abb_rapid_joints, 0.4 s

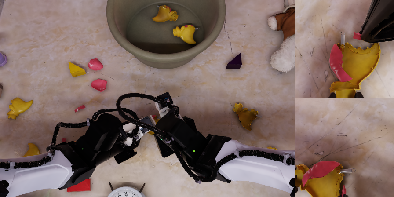R joints 56 96 40 5 16 26, 250 -10 43, 56 35 -75, 45 -89 -8, 3. L joints -45 86 22 21 -2 22, 242 67 33, 52 -51 -69, -83 -49 -26, 22. Camera -7 -1 850, 39 4 -92, 2 -100 -4
T_ROB_R: MoveAbsJ [56.3,95.7,40.3,4.6,15.6,25.7], vmax, fine, tool0;
T_ROB_R: g_MoveTo 2.8;
T_ROB_L: MoveAbsJ [-44.7,85.6,22.0,21.0,-1.7,21.6], vmax, fine, tool0;
T_ROB_L: g_MoveTo 21.6;

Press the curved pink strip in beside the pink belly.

T_ROB_R: MoveAbsJ [56.6,97.3,40.5,6.6,15.8,26.0], vmax, fine, tool0;
T_ROB_R: g_MoveTo 0.0;
T_ROB_L: g_MoveTo 16.3;
